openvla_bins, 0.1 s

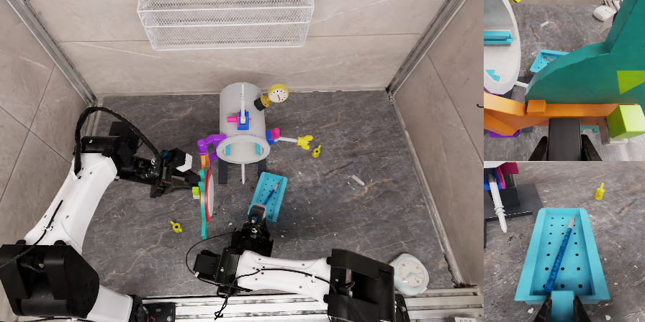R 49 166 748, 31 -51 80, 95 24 -21, 18. L -127 50 686, 85 24 47, 1 88 -47, 24. Camera 838, 0 -45 -89

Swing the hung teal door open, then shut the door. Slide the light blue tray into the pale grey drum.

126 129 125 127 128 128 10 128 127 128 128 128 129 36
